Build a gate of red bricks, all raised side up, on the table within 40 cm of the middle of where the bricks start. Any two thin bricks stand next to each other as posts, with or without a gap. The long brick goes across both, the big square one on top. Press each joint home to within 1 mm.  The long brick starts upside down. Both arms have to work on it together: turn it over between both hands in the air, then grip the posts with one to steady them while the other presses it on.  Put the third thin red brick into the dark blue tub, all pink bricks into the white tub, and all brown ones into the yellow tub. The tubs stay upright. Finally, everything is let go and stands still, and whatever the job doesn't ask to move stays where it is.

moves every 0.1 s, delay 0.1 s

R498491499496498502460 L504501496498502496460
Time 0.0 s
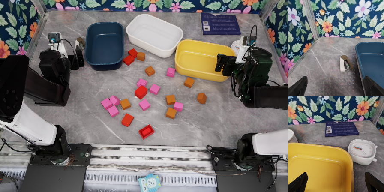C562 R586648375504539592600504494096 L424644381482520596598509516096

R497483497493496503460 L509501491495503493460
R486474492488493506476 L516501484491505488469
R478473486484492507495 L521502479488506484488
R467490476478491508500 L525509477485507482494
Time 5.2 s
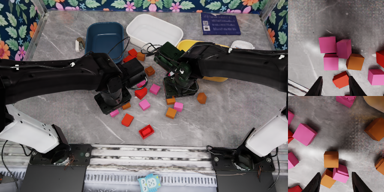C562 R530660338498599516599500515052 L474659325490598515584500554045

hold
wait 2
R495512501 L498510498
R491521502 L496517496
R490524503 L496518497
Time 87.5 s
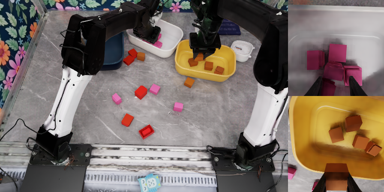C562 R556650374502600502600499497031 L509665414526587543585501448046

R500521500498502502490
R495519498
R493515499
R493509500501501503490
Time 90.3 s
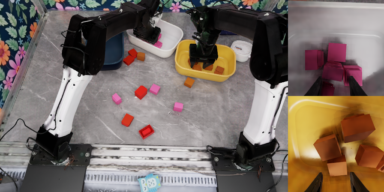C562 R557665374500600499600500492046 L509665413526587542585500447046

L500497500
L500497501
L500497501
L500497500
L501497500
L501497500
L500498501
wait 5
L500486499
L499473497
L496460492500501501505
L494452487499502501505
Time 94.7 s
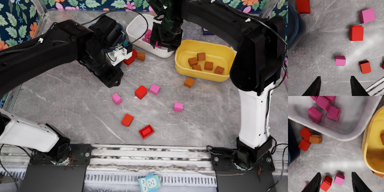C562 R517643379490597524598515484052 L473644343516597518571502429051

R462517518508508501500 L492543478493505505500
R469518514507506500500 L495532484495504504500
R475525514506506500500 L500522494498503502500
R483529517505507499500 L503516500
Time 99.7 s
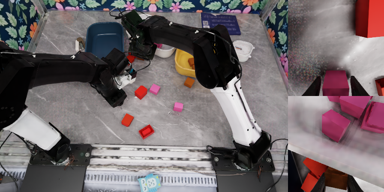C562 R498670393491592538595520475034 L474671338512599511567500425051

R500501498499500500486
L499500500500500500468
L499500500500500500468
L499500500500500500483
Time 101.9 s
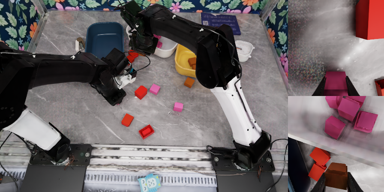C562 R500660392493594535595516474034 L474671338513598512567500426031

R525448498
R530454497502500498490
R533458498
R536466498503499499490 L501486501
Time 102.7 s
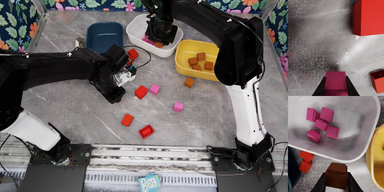C562 R519647391499595532595510471034 L475663340513598513567501426031

R513481502505498502490 L507464513504499497490
R514480502505498502490 L508469516504498497490
R515480502505498502490 L511470522505497496490
R520481501505498502490 L516464532508496494490
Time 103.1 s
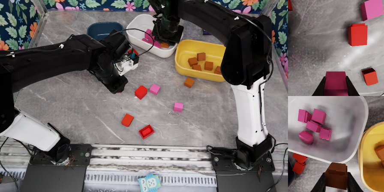C562 R523647390500595531595509472034 L477655343516597516567501426031

R516481502505498502490 L514472528506496495490
R515481502505498502490 L515482530505496495490
R515481503505498502490 L517489535505495495490
R519483500505498501490 L521489543507495494490
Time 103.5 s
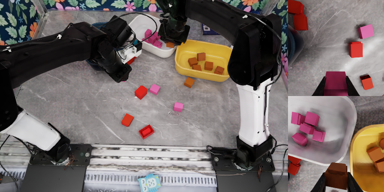C562 R529647390501595531595509472034 L482648351520596522569502428031

R516482501505499501490 L519488537508496494490
R516482502505499502490 L521487541509496493490
R516482502505498502490 L523488544510496492490
R520483500505498501490 L527489552511495491490
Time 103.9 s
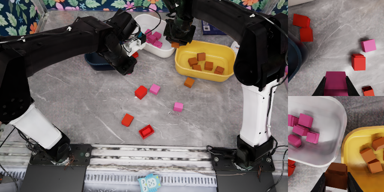C562 R534647390501595531595508471034 L487648359522594526571503429031

R516483501505498501490 L522490543509496492490
R515482502505498501490 L523488544510496492490
R516483502505498501490 L525487547511495492490
R520484500505498501490 L528487553512495491490
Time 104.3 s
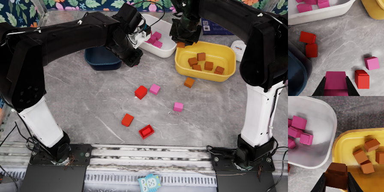C562 R540646390502595531596507471034 L493648371526591532573503432031

R516484500505499501490 L522488543510496492490
R516483501505499501490 L521488544510496492490
R515483501505498501490 L523486547510495491490
R520485500504498501490 L528486554511495491490
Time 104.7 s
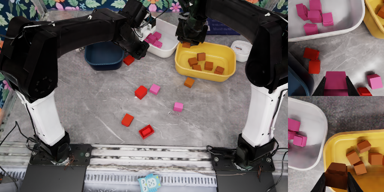C562 R545646389503595530595506471034 L499648381530588538575503434031

R517485500504498501490 L522488544510496492490
R516485501505498501490 L521488543510496492490
R516485500505498501490 L521488545510495492490
R519485499505498500490 L526487554512495491490
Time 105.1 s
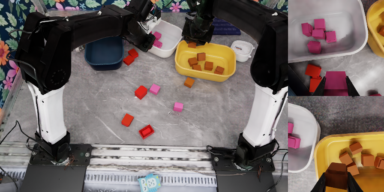C562 R551646389504595530595505471034 L506648391533584543577503436031

R515484500505498500490 L520488544510496492490
R516484501505498500490 L519489543510496492490
R517485501505498500490 L520488546510495491490
R521486500505498500490 L525487553512495490490
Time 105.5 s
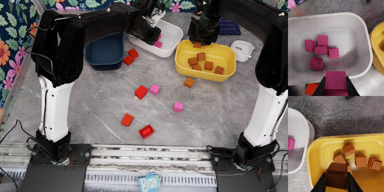C562 R556646389505595530596504471034 L512648401536580549578503438031

R516486500505498501490 L520489543510496492490
R516485500505498501490 L518498540510496492490
R516485500505498500490 L518504541511495491490
R520486500504498500490 L521509547512495490490
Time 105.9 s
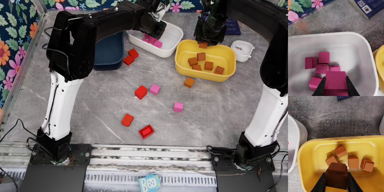C562 R561646389505595529595504470034 L517650410539575553580502440031

R515486500505498500490 L516505538511495492490
R518487499505498500490 L512509532510496492490
R521487498504498500490 L510512528510496493490
R520486499504498500490 L509510526509497493490
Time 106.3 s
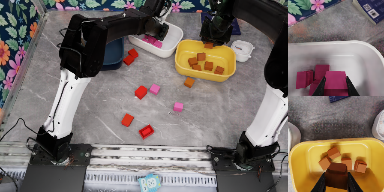C562 R567646388506596529595503470034 L521657417540571558581501442031

R523489501505498499490 L506518521507497495490
R524494499504498499490 L504519516506498496490
R522508499504498498490 L503509514506498495490
R519519501504498498490 L502504513505498496490
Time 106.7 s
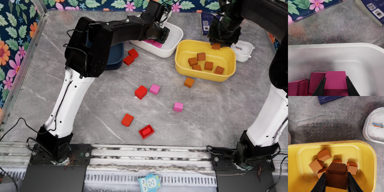C562 R576648387508596528595501469034 L523664420542568560582501442031

R511517502505498498490 L501501511504498497490
R505515506506497499490 L501502510503498497517
R502514509507498499490 L501502510503498497517
R502516508506499499490 L501502510503498497512
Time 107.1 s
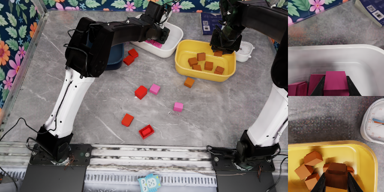C562 R578656386508596528595500470034 L523664421542567561582501443046

R502517506505499499490 L500501508502498498500
R502514506504499499490 L500498506
R503512505504499498490 L501493505
R503510505503499498490 L502492504
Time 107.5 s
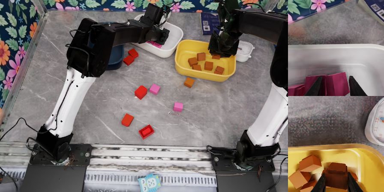C562 R578661387508595529596501470034 L523666422542566562583500444046

R503509504503499498490 L502493503
R503510503 L502495501
R503510502 L501498500
R503510502
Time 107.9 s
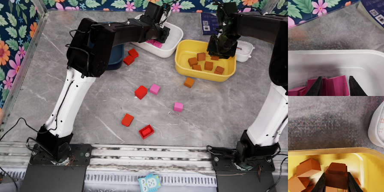C562 R578664387508595530596501471034 L523664423542565564583500444046

R503507502
R503504501
R503502501
R503501501502500498514
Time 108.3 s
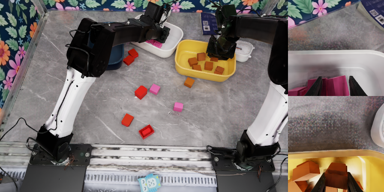C562 R578666388508595530596501471034 L523664423542564564583500444046

R503501500501500498514
R503501500501500498511
R503501500
R502500500
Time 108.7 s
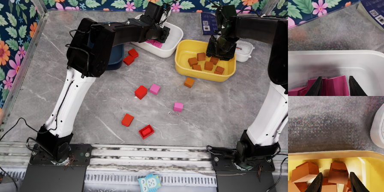C562 R578666388509595531596501471046 L523664423542564564583500444046

hold
hold
hold
hold
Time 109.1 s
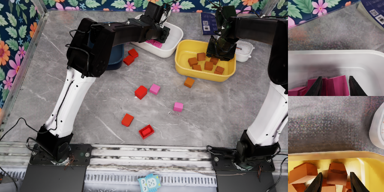C562 R579666388510594531596500471046 L523665423542565563583500444046

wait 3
R499485498 L499486499
R498470497 L497473498
R490451488500502501500 L492458495497498501540
R482432482502504501500 L488443491494495502540
R475440473503506501500 L483440489493492503524
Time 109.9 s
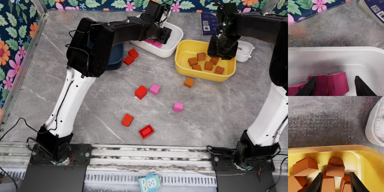C562 R578661386510595530596499470046 L522663422540569561583500445075

R470459465501508501500 L479446487492490503500
R471480459498510501500 L475462483490489505500
R482493466496510500500 L478481484490491505500
R484498466496510500500 L475490482489491506500
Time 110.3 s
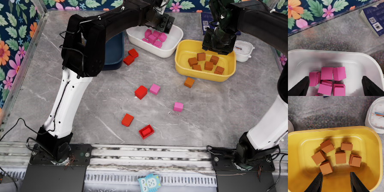C562 R566647377510594533595501468046 L518649420532574559588499452089

R482496466498511500500 L473490480489490506500
R476495462499511500500 L470486480489489506500
R480494469500509500500 L474482485492491504500
R482495470500510500500 L472480485493490504500
